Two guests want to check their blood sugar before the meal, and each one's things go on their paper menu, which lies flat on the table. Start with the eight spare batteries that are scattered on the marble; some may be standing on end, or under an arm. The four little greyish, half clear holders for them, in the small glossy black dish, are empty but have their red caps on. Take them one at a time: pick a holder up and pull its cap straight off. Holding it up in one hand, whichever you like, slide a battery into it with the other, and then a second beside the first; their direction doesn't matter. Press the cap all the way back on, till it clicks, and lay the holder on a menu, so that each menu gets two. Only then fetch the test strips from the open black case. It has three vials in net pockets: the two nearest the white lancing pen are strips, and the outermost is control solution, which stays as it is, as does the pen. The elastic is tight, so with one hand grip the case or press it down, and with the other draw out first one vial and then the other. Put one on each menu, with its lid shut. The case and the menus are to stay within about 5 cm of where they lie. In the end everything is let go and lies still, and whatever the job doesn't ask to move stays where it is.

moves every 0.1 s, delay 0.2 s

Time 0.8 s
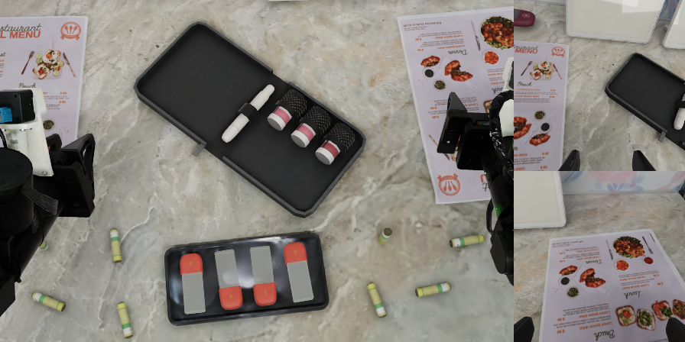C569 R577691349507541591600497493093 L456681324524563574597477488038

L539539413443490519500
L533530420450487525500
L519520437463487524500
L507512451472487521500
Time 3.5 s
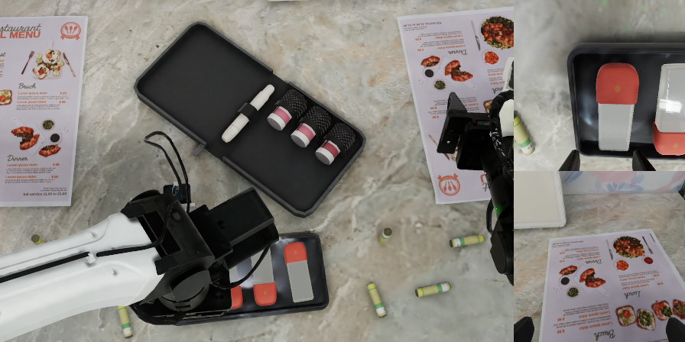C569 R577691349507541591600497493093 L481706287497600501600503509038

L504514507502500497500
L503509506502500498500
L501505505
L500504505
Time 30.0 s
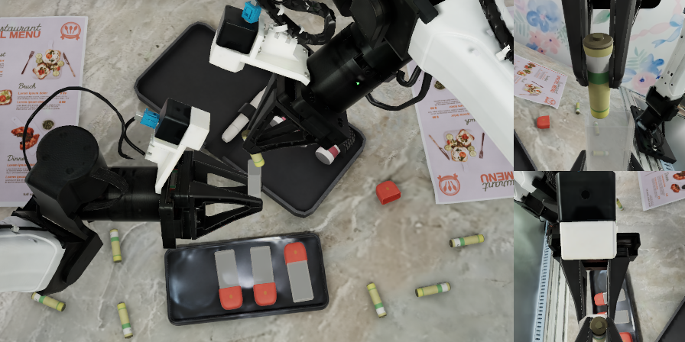C569 R499656317430564470502544590009 L502669308600502498499455411025

R503508490499501497492 L500496500504499498490
R499508491499500497492 L499496501504499498490
R496506492499500497492 L498494502504498497490
R494505493499500497492 L497493503505498497490
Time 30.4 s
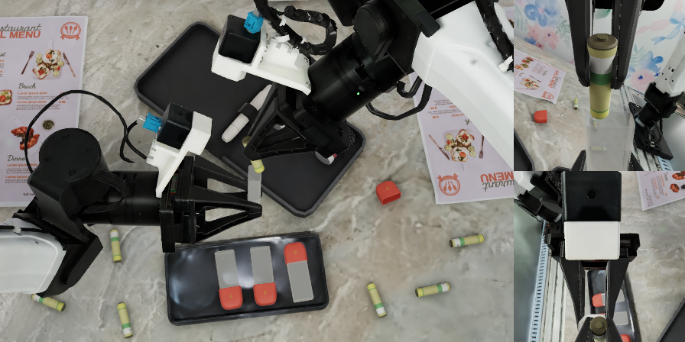C569 R499658316429564471503544590009 L502671307600503497499454411025

R493505494499501497492 L496493503505498497490
R494504496499503501492 L496494504504499498490
R495503496499504505492 L496494504504499498490
R497502495499506511492 L497493504504499498490
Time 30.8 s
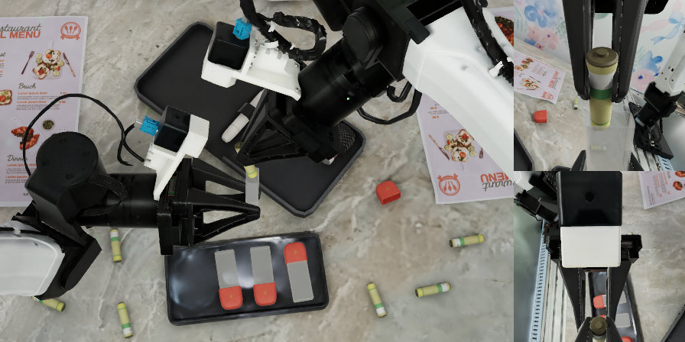C569 R497658315430566471504544590009 L501671307600502498499454411025

R499500496499507515492 L498490504505499497490
R500498498500508518492 L499488505506498497490
R499496499500508519492 L498488507506498497490
R501500498500507516492 L500489507506497497490
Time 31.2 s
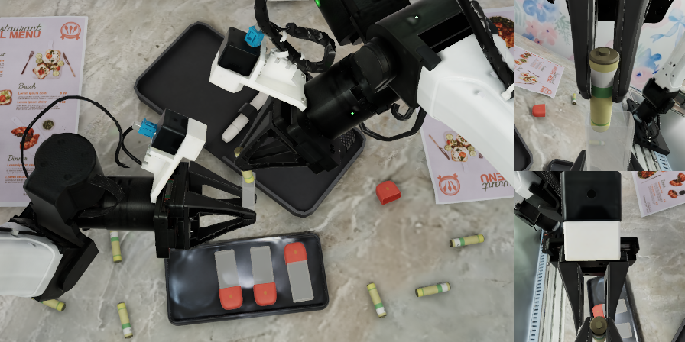C569 R497660315422558476505544590009 L501672306600503496498453412025

R502503496500505513492 L501489506506497497490
R505506495500503510492 L503490506506497497490
R508510493500502507492 L505491505506497496490
R508507495500501505492 L506491505506497497490
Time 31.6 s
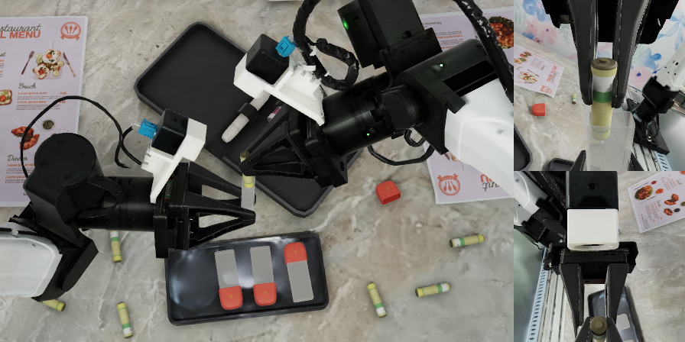C569 R498662314414547481505545589009 L501672306600503496498452412025

R508503496501501504492 L506492506506497497490
R506497498502501504492 L505491506505498497490
R505493498503500504492 L504492505505498497490
R504492498502500504492 L504492505505499497490
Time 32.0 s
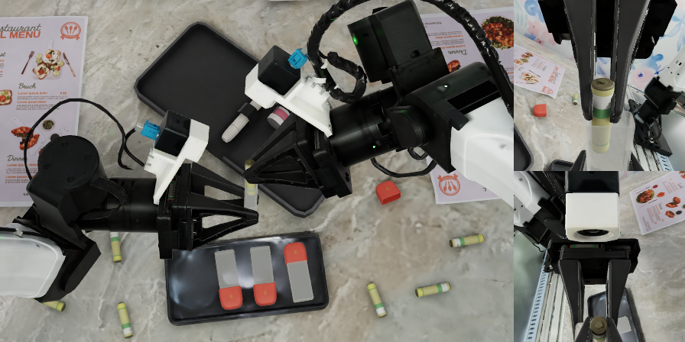C569 R499664313412544482504545589009 L501673306600503497499453412025

R504493498502500503492 L503492504504499498490
R503493498502500503492 L503492504504499498490
R503493498502500503492 L503492504504499498490
R503493498502500503492 L503492504503499498490
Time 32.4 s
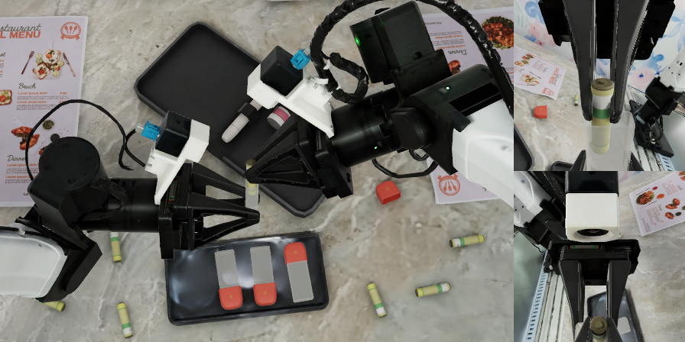C569 R499664313412543482503544589009 L502673307600503498499454411025

R503493498502500503492 L503492504503499498490
R503494497502500503492 L503493503503499498490
R502496497 L501495503
R501499498 L500497503
L500498503
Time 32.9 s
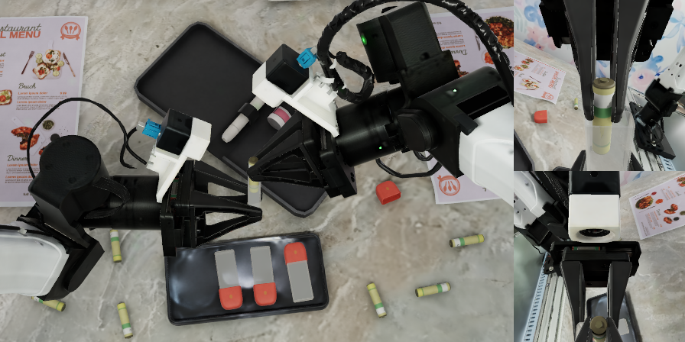C569 R500662313411541483503542591009 L502671307600501498498456410025

L500499502
R500502499
R500503499
R500502499
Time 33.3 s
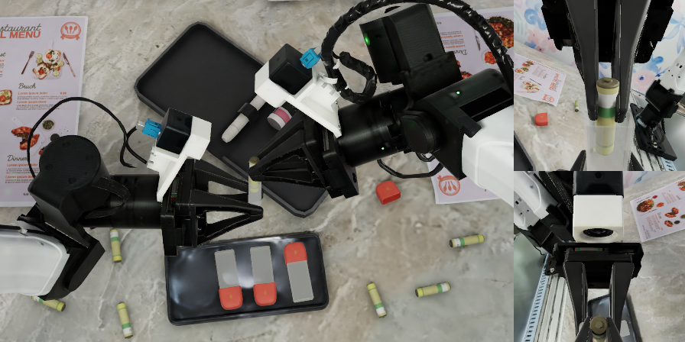C569 R500661313410540483502542591009 L503671307600501498499456410025

R500502499
R500502500
R501502500
R501502500
R501502500
R500502499
R500502499
R500502499
R501502500
R501502500
hold
R500499501501500500520 L500502498499501501490
R499496503502500501520 L500505496498502501490
R498492505504500502516 L500508494496503502490
R497488506506500504500 L499510493495503503490
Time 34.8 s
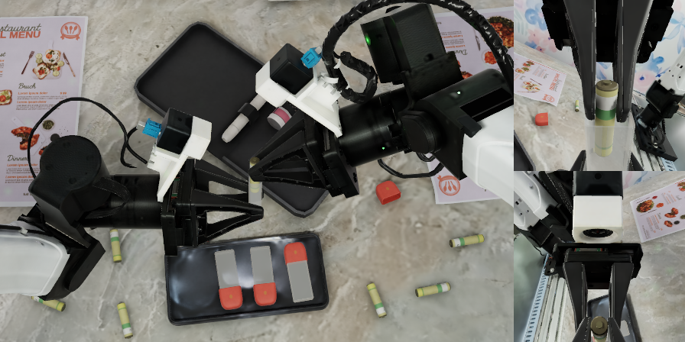C569 R501661313410541484503542590027 L503671307600501498498456410025

R503487507506500504500 L499510493495503503490
R510485507506500503500 L499510493496503503490
R526490504509500499500 L499504497497502502490
R540494503513499495500 L498498500499501501490
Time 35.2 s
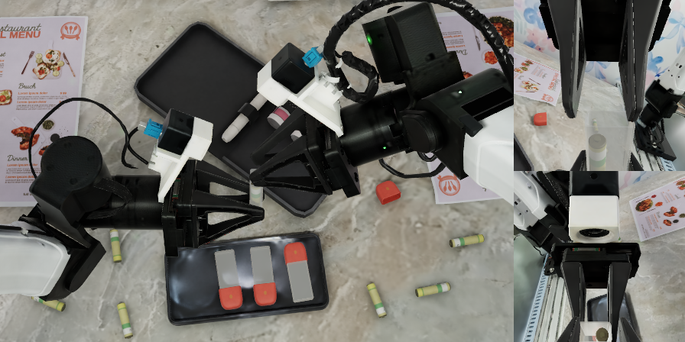C569 R501662313410541484503543590028 L503671307600501498499456410025

R551507497521498486500 L498493503500501500490
R557519493527496477500 L498490503500500500490
R561533487529493468500 L497494501
R565545485528490463500 L497499498
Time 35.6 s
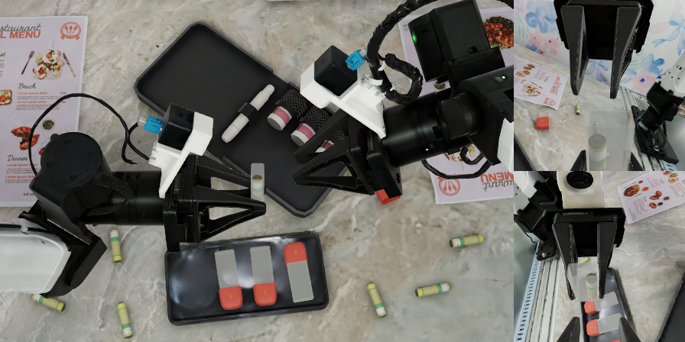C569 R516665314415552490510534594028 L503668309600500499499458409025

R568552486525486459500 L497505497497502502490
R570553488523483456500 L497506496497502503490
R571552490520478455500 L497506496497503503490
R573550492517475454500 L497506496497503502490
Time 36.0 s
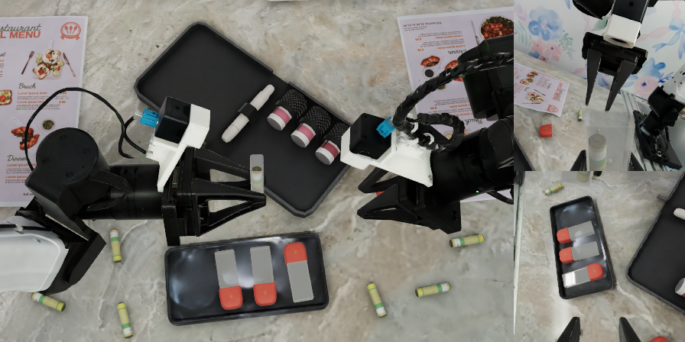C569 R535680308439580498509509599028 L503667309600499500500459409025

R572547494513473456500 L498504496498502502490
R571543495509472458500 L499503495
R557531501507476466500 L499502495
R545522506506480474500 L499501496
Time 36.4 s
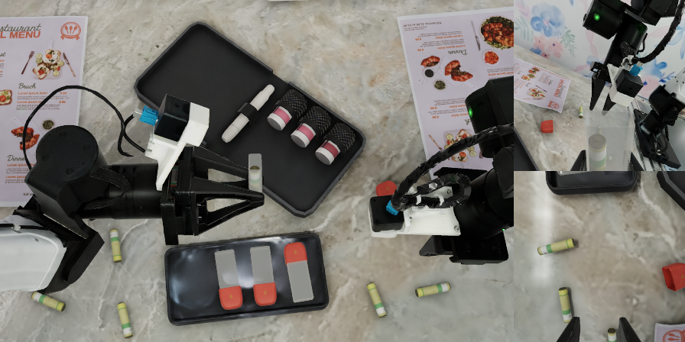C569 R556696301478597496487501599028 L503668310600501501501456410025

R528511511506486483500 L499502497
R517505512505491490500 L499501498
R509501512504495494500
R505500510503496497500
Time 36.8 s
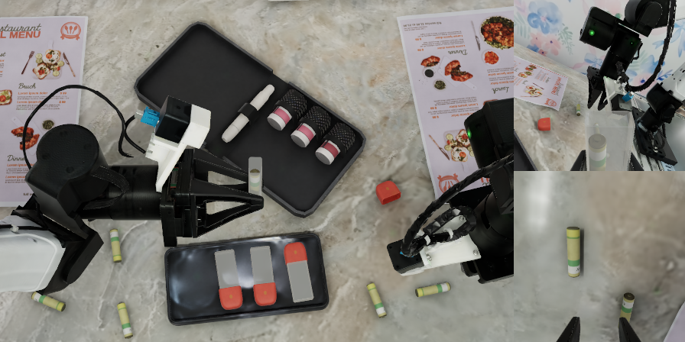C569 R565702300498600497472502596028 L503668309600501499500457410025

R504499509503497498500
R503499509503498498500
R502499508502499499500
R501499506
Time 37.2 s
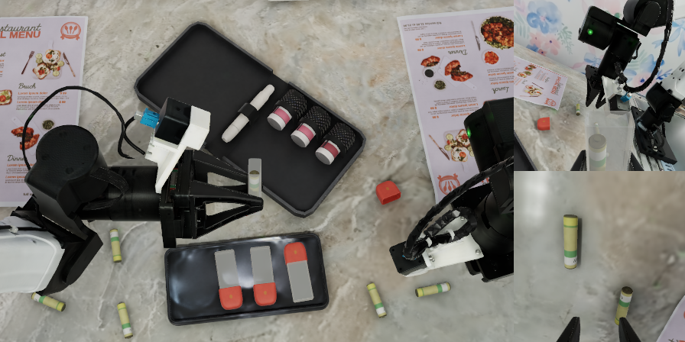C569 R566702301500600498470502595028 L502668309600501499500457410025

R500498505
R499497505
R499497504
R499499502
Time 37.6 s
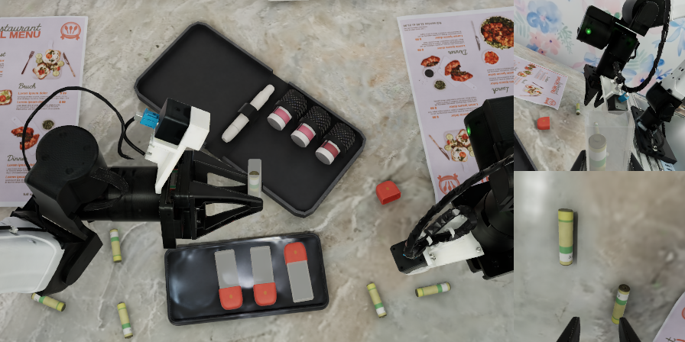C569 R567702302501600499470501595028 L502668309600501499500457410025

R500500500
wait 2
R500501501
R500501502500502500500
R501502506500504500500
R501503510501507500500
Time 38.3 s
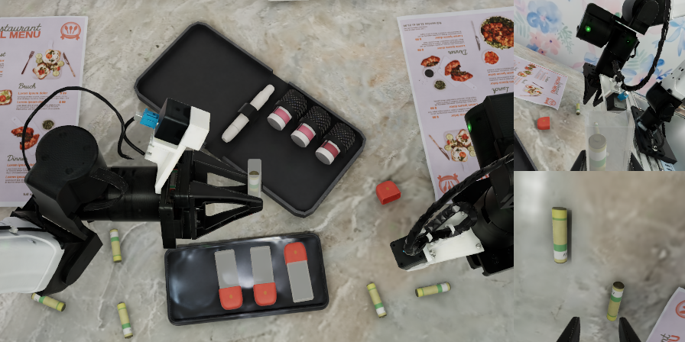C569 R567702303501600499470501595028 L502668309600501499500457410025

R501505512501509500500
R501506513501510500500
R501510511501509500500
R501514508501508500500
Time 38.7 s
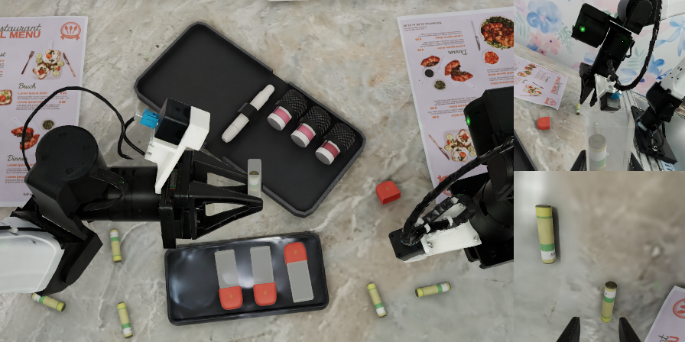C569 R567704306501600499475501597028 L502668309600501499500457410025

R500519504501506500500
R500523500501504500500
R500522496500503500500
R500518496
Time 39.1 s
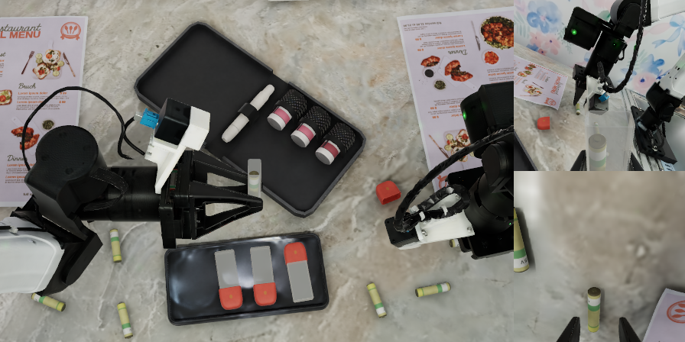C569 R567708308501600500479500598028 L502668309600501499500457410025

R500511499
R500507498
R500505496
R501504494
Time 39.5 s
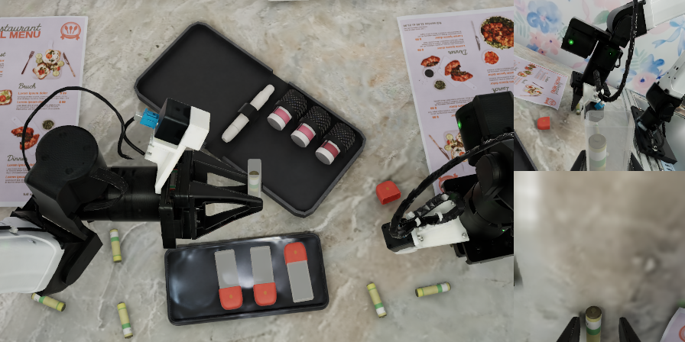C569 R567711309500600501479499598028 L502668309600501499500457410025

R501504493498502500500
R501504493498502500500
R500504494
R500502497
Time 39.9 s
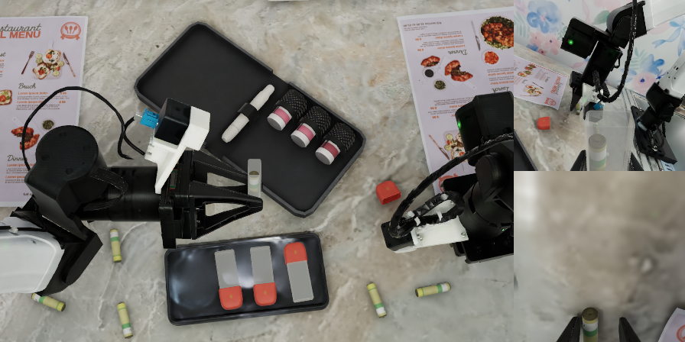C569 R567712308500600501480500598028 L502668309600501499500457410025

hold
hold
hold
R500500500500500500473
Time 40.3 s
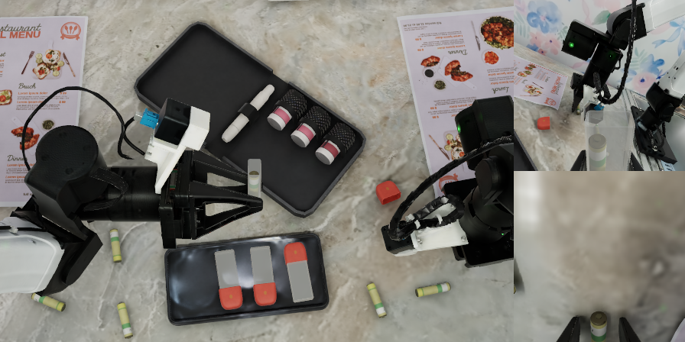C569 R567712307501600500481500598028 L502668309600501499500457410025

R500500500500500500473
R500500500500500500490
R500500500500500500492
R500500500500500500492
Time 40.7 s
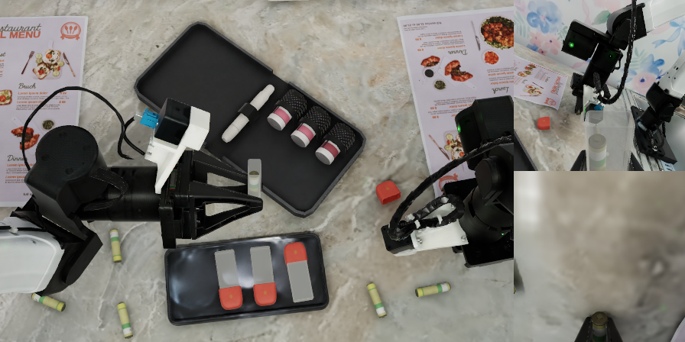C569 R567712307501600500481500598009 L502668309600501499500457410025

R500500500500500500492
R500493500
R500485500
R493466502500502504492
R487447505502505509492
R470433510503511520492
R456429508501516530492
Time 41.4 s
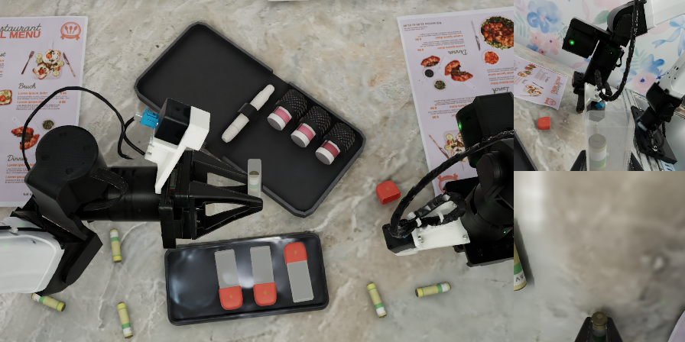C569 R566706309499600500483500598009 L502668309600501499500457410025

R444430505496519539492
R437431504493519544492
R433428505490518547492
R430424506488516549492
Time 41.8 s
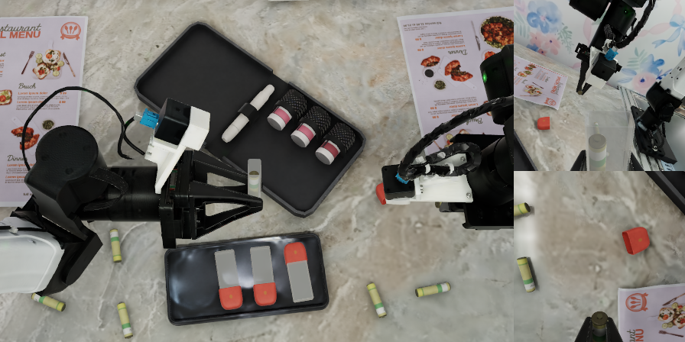C569 R554686314470595505500495600009 L502668309600501499500457410025

R429422508484513550492
R429422509481510550492
R429423508478505549492
R429421507477501548492
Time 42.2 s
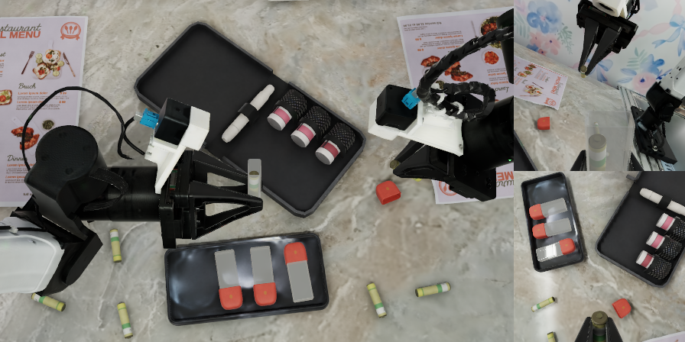C569 R535666319433574504516510598009 L502668309600501499500457410025

R434429506480498541492
R440438506484496535492
R448457502490496525492
R455472501495497517492
